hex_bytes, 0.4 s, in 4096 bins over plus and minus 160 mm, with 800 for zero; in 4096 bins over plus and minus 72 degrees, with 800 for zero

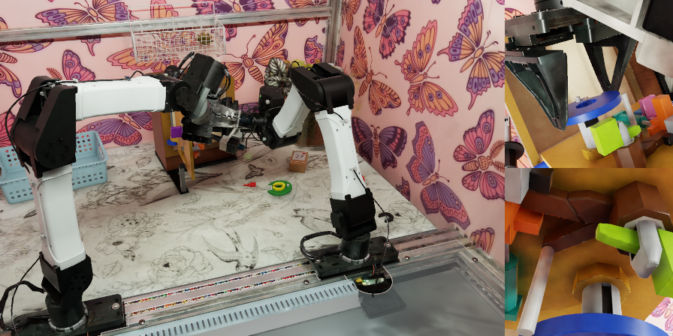R -130 509 1116, -100 -7 -7, 8 -97 -24, 71. L -115 449 1004, 2 53 85, -18 83 -52, 82. Camera 715, 0 51 86, 100 0 0

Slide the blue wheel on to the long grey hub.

8177FA8397FB80A803ABA802805800800800800205
